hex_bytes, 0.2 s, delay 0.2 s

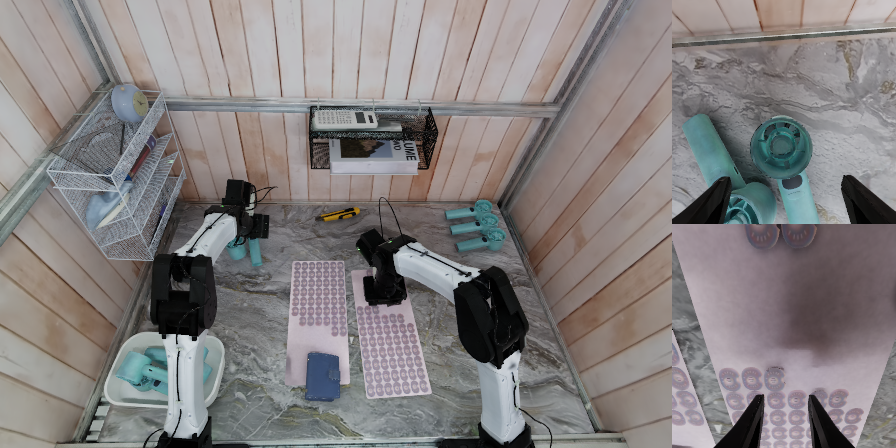R 143 857 448, 1 100 3, 100 -1 6, 37. L -236 814 667, -3 82 56, 100 4 -2, 80. Camera 896, 2 76 64, 100 -3 0

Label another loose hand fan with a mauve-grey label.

7FB7FD8017FB7F57F99E2800800800800800800271
